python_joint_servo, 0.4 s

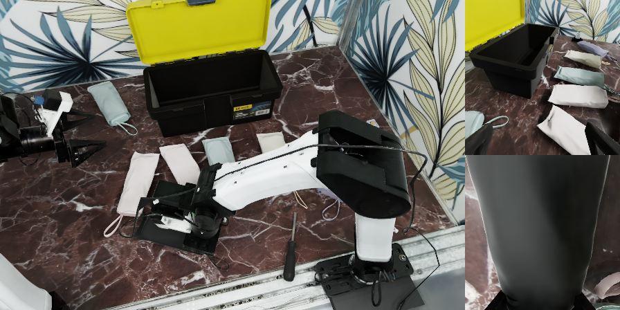R joints 66 108 65 -38 1 1, 147 23 18, 6 13 -99, 90 -43 0, 52. L joints 11 109 73 -36 71 68, 400 214 157, 25 -92 -31, -96 -28 6, 93. Camera -104 8 722, 54 -12 -83, -23 -97 0
right.servo_j([1.150, 1.883, 1.134, -0.670, 0.013, 0.026])
right.gripper.move(0.052)
left.servo_j([0.185, 1.905, 1.278, -0.634, 1.236, 1.194])
left.gripper.move(0.093)

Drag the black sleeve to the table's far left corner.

right.servo_j([1.152, 1.847, 1.177, -0.745, 0.014, 0.035])
right.gripper.move(0.012)
left.gripper.move(0.094)
